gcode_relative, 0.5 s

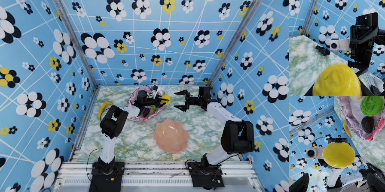R 379 -145 234, 28 92 -26, -51 -9 -86, 91. L 399 -79 215, 17 -99 -1, -84 -15 52, 54. Camera -123 72 888, 64 0 -77, 0 -100 -1

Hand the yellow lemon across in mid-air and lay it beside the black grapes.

T1 G91 G1 X8.6 Y31.9 Z-9.9 A-0.2 B0.2 C-0.1 S92.8
T2 G91 G1 X-0.8 Y-0.4 Z-0.4 A-0.1 B-0.1 C-0.1 S13.0
